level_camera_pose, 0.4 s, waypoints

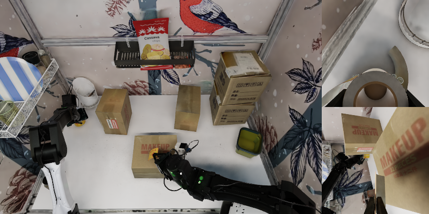R -30 716 341, -60 41 69, 34 91 -24, 1. L -506 864 654, -27 83 49, 87 -2 50, 67. Camera 909, -1 76 65, 100 1 0
R492679335440541569534591476001 L374716414473583549587498550067

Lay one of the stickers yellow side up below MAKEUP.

R492679335440541569534591476000 L373717413472583548586500551056
